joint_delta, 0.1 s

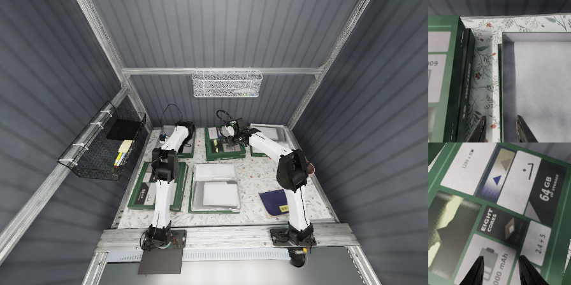R joints 27 128 111 -36 2 -2, 518 -47 118, 53 24 -81, 45 -89 3, 37. L joints -10 139 128 -85 -39 -100, 464 333 98, 2 64 -77, 100 -4 0, 29. Camera -46 68 798, 63 0 -78, -1 -100 -1

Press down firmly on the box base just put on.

R502501505491487506500 L500500500500500500501
